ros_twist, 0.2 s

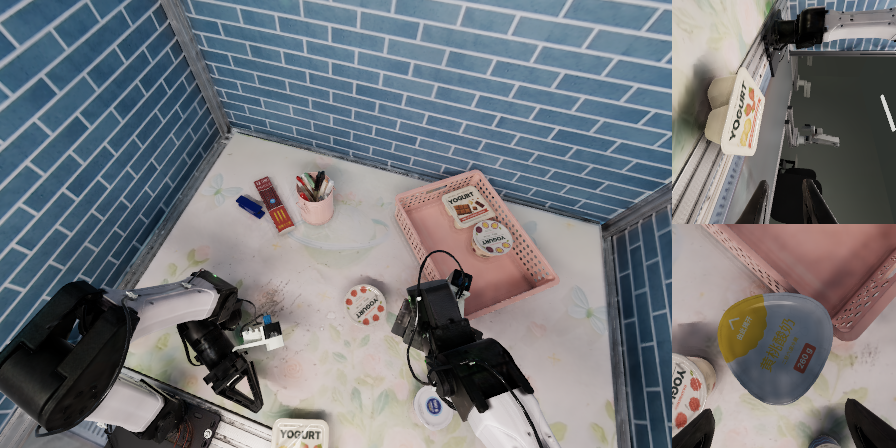R 318 -141 132, 43 -4 -90, -11 -99 0, 92. L 90 127 119, -47 -86 -18, -9 -16 98, 26. Camera 153 -2 752, 45 15 -88, 32 -95 0

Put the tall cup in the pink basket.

right_twist: {linear: {x: 0.049, y: -0.016, z: -0.102}, angular: {x: -0.04, y: 0.07, z: -0.03}}
right_gripper: {position: 0.092}
left_twist: {linear: {x: 0.000, y: 0.000, z: 0.000}, angular: {x: 0.00, y: 0.00, z: 0.00}}
left_gripper: {position: 0.026}
